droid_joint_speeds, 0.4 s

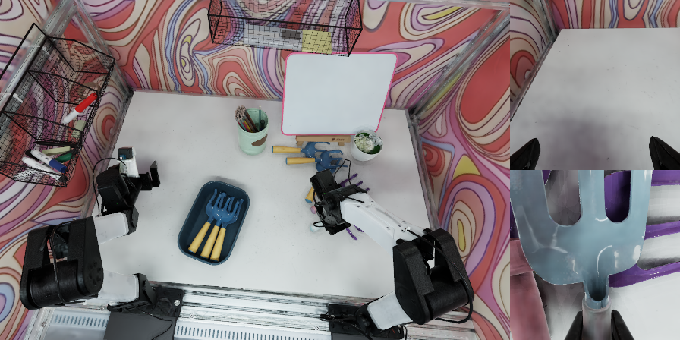R joints 24 101 56 -45 12 86, 275 -217 19, 9 -19 -98, -88 -47 1, 21. L joints 18 92 24 43 10 9, 382 402 86, 89 13 -43, 12 -99 -6, 92. Camera 35 18 857, 42 2 -90, 9 -100 2

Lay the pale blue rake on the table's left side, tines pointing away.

[0.00, -0.20, 0.28, -0.69, 0.00, 0.01, 1.00, -0.03, -0.54, 0.06, -1.17, 0.60, -0.50, 0.08]
